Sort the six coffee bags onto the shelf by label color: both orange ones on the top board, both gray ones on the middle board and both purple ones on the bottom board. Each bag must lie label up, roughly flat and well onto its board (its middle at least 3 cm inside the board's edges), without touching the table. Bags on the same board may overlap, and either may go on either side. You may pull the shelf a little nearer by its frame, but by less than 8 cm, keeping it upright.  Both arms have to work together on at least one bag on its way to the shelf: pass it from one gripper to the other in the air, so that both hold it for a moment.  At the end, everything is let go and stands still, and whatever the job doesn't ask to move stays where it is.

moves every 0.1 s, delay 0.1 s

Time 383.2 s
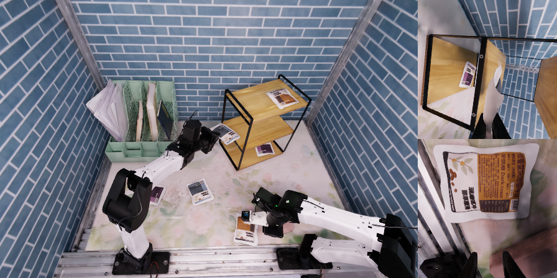C550 R559712313495600500519500598028 L518669404564537568526407526005

L553487541503498495495
L542494531502499495495
L529497519503500495495
L524495514504502494495
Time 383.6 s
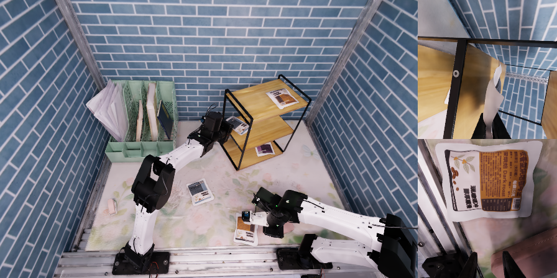C550 R559712312495600500519501598028 L530674416558541570527409530005

L520494509505503493495
L519496506505504492495
L517496503505505493495
L515495501504505494495
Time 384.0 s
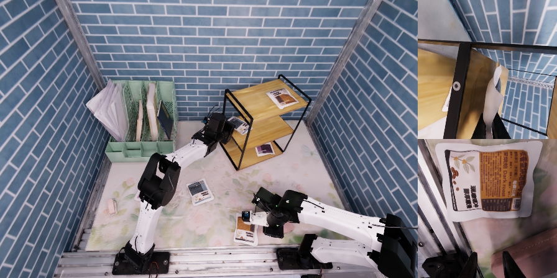C550 R559712312495600500519501598028 L532676418558538572525408529005

L513494499503506495495
L513494499503506495495
L513494498503506495495
L513494498503506495495
